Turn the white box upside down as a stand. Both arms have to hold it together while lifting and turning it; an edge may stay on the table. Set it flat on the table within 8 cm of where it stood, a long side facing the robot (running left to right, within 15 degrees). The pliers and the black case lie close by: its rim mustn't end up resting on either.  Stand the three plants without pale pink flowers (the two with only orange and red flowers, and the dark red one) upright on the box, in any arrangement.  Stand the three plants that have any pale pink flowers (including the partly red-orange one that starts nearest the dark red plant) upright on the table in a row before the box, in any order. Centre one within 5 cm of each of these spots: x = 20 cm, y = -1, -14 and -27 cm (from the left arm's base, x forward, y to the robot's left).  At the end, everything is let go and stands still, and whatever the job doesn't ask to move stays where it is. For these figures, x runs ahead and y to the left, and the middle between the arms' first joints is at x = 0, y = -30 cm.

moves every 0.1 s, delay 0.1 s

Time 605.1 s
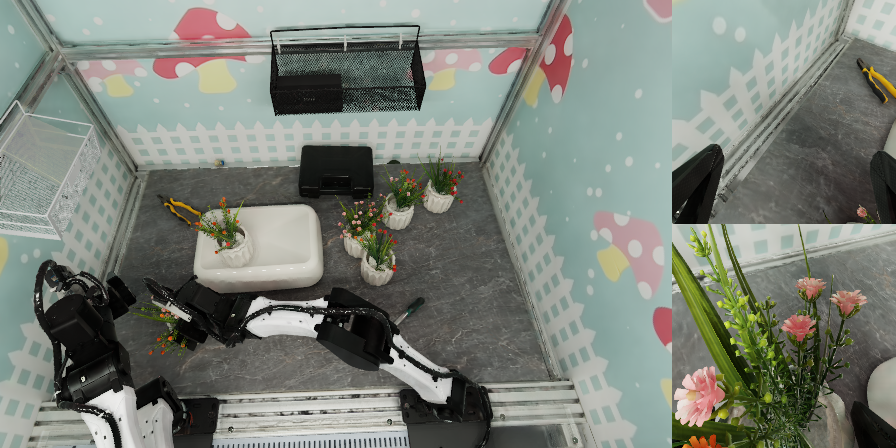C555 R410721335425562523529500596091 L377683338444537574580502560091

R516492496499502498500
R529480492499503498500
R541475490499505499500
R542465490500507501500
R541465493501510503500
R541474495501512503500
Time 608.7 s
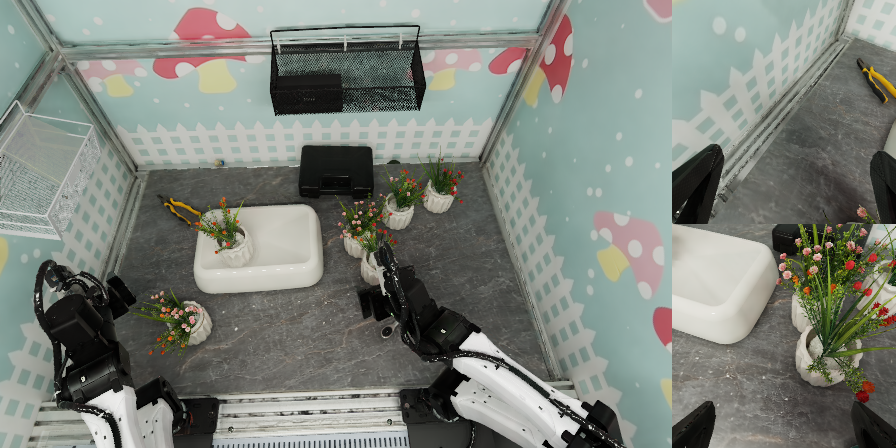C555 R527701351468559574592501539091 L377683338444537574580502560091

R521510500496500497500
R523509501497502498500
R518508499497501498500
R513508498497500499500
R512508498
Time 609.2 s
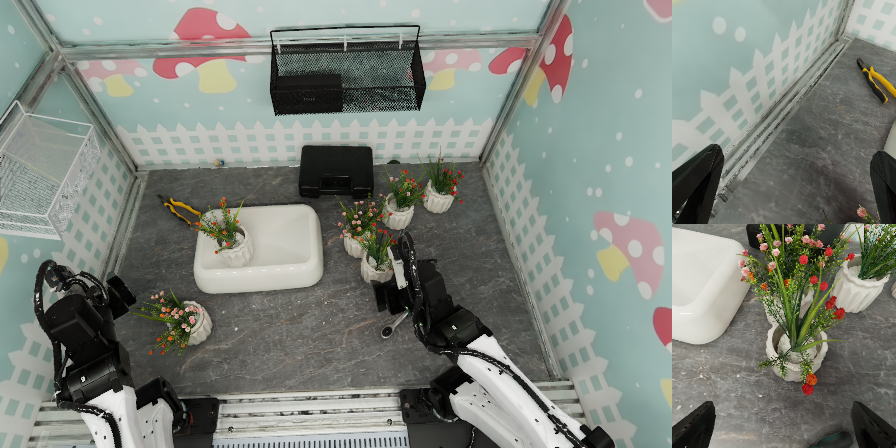C555 R535701353472561574594500535091 L377683338444537574580502560091

R512507499498500499500
R510506498
R508505498499500499500
R509506498
R509506499498501500500
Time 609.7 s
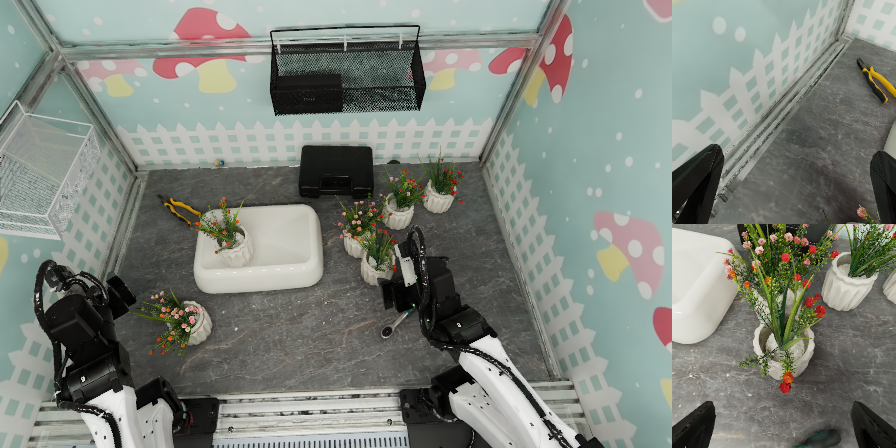C555 R539701355473561575594500534091 L377683338444537574580502560091

R508506498
R504506497
R502506496
R501506496
R502506496
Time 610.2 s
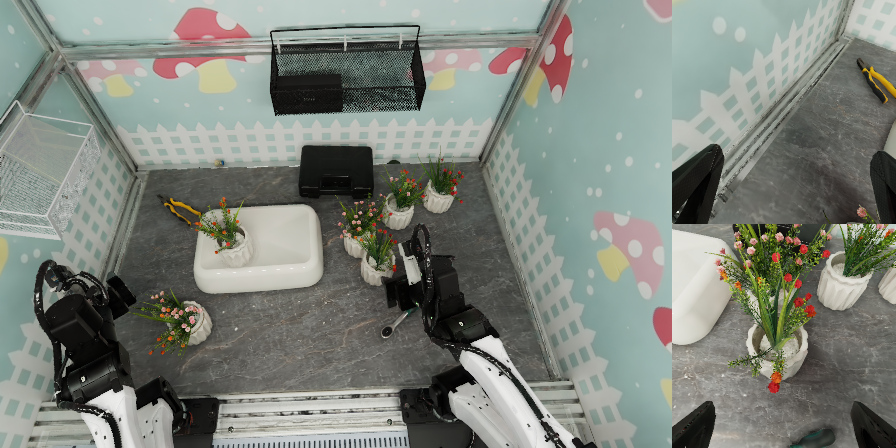C555 R541701355473561575594500534091 L377683338444537574580502560091

R502506496
R502506497
R501505497
R501504498
R501502499
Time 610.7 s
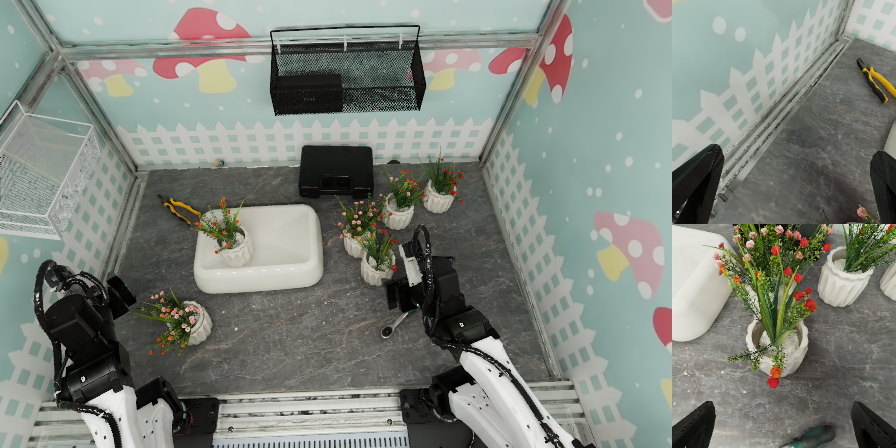C555 R542702354474562574594500534091 L377683338444537574580502560091

hold
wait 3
R495507510
R490515519500499499500
R486519528
R484519533
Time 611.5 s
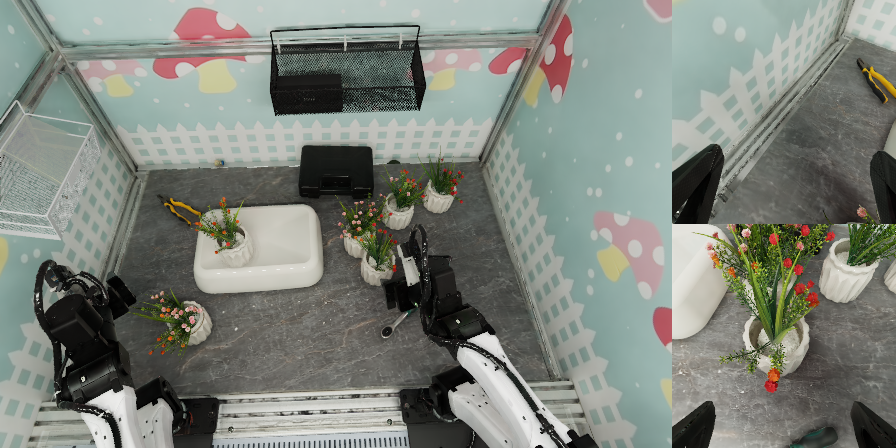C555 R540709357474566570594500534091 L377683338444537574580502560091

R483511537506499502500
R483506539508499503500
R487497531509500503500
R488497529509500503500
R489496527508500503500
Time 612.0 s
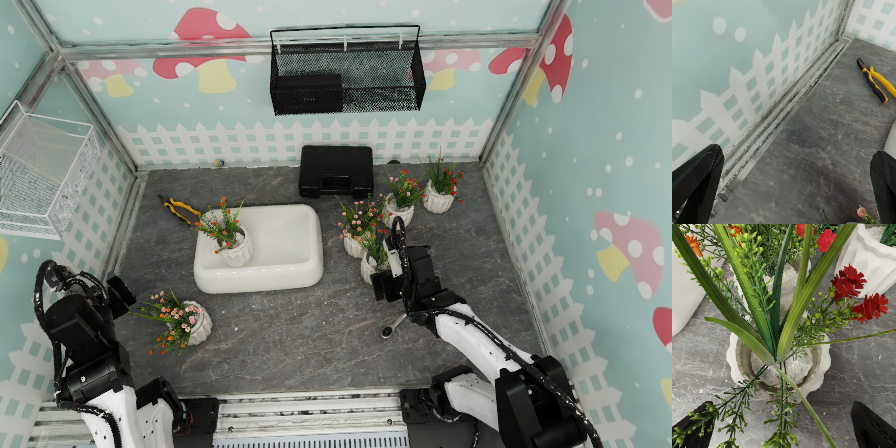C555 R536717366474567569594500535091 L377683338444537574580502560091

R488501527506500502500
R490498521505500502500
R491493521507500503500
R490489521508500503500
R490491521507500503500
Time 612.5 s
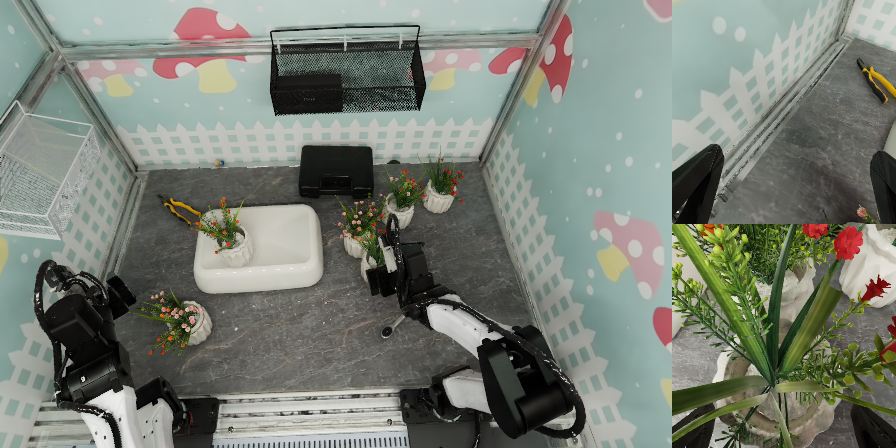C555 R534722371474567570594500535091 L377683338444537574580502560091

R491492519506500502500
R491491519505500502500
R491490519506500502500
R491490519505500502500
R492491517505500502500
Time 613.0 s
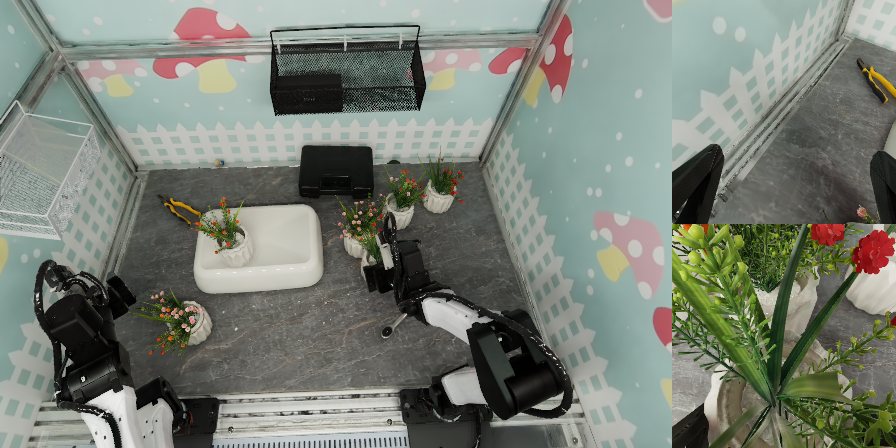C555 R533724374473566570593500536091 L377683338444537574580502560091

R493490514505500502500
R494490512504500502500
R495490511504500501500
R495490510504500501500
R495490510504500501500
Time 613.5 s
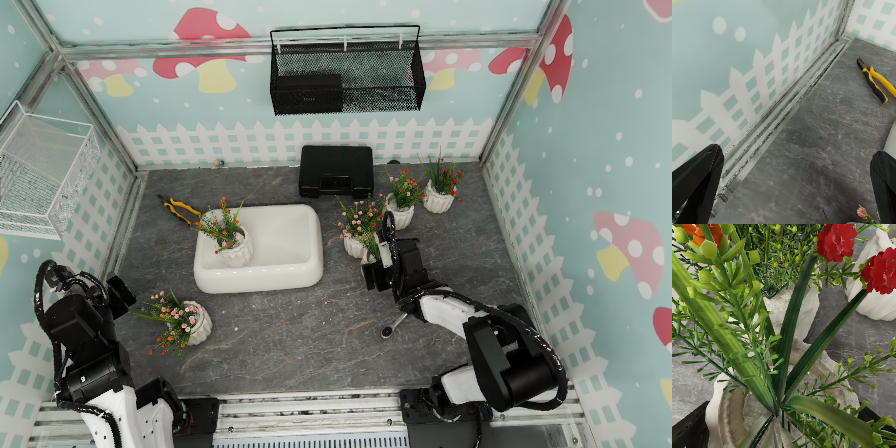C555 R532724375473566570593500536091 L377683338444537574580502560091

R495490510504500501500
R496491509504500501500
R497493506
R499497503
hold
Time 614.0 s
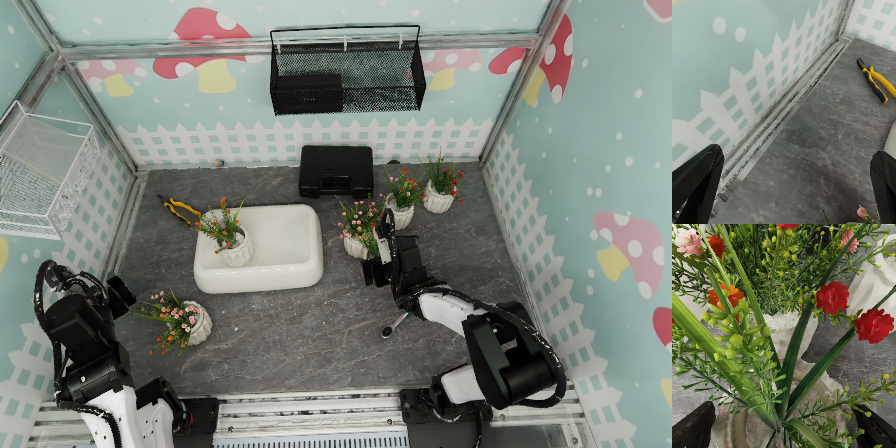C555 R531722378472563573593500536091 L377683338444537574580502560091

hold
hold
hold
R501500500499501500472
R501500500500501500472
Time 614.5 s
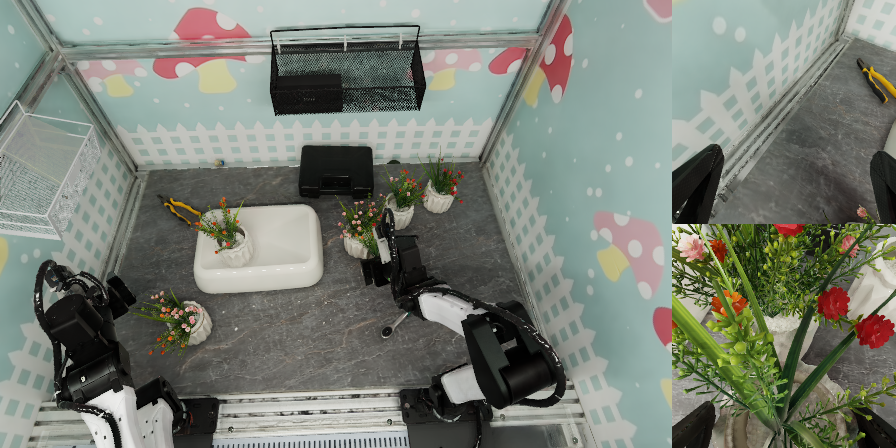C555 R531722378472563573593500536088 L377683338444537574580502560091

R500500499499501500478
R500500499499501500478
R501500499500500500478
R504481494
R506462489500498500490
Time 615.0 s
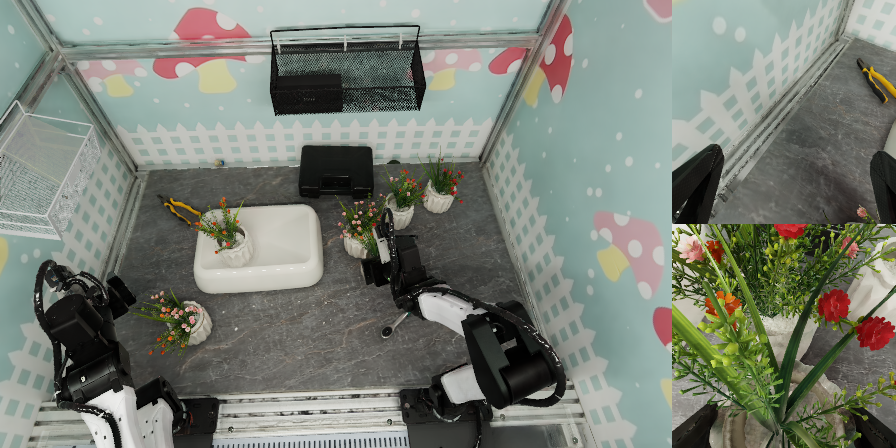C555 R531722378472563573593500536086 L377683338444537574580502560091

R508448479500495501490
R505439475502491502490
R500453476501489501490
R493472478499488500490
R483484484497487499490
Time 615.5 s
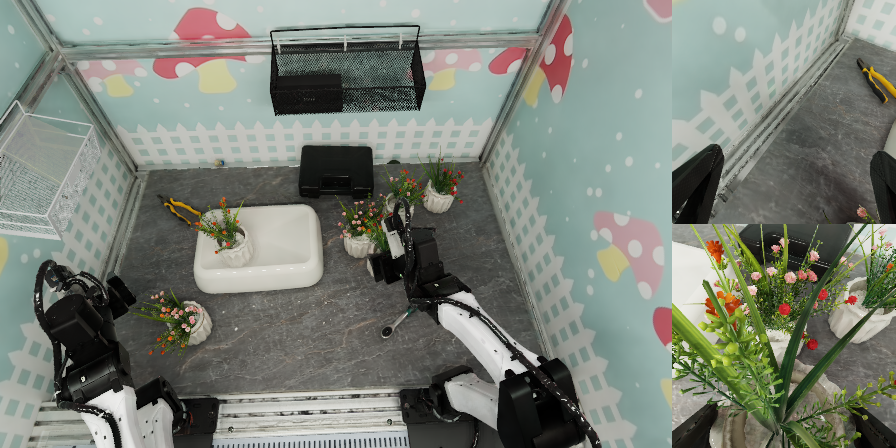C555 R533703371469561573592499540086 L377683338444537574580502560091

R477484489498487500490
R467476499501486501490
R459472506503486502490
R456476512503487502490
R456478514503488502490
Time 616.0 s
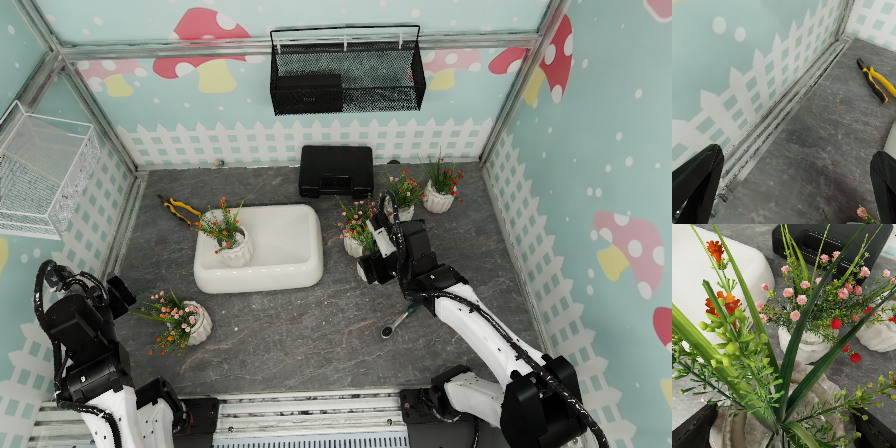C555 R524699369461566565586500552086 L377683338444537574580502560091

R457480517503490503490
R458480519504491503490
R458480521504493503490
R458479523505493504490
R458479524505494504490
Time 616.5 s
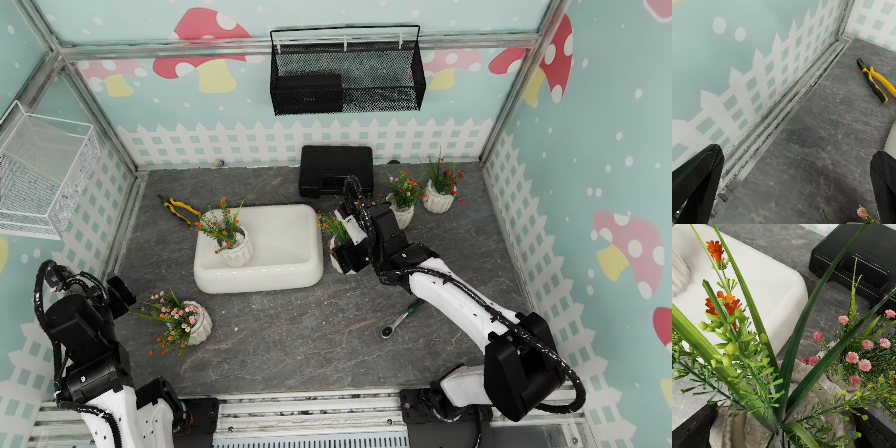C555 R507697374454567558578500562086 L377683338444537574580502560091

R459479525505495504490
R458480526505495504490
R459480526504495504490
R460483526504496504490
R461484525503496504490
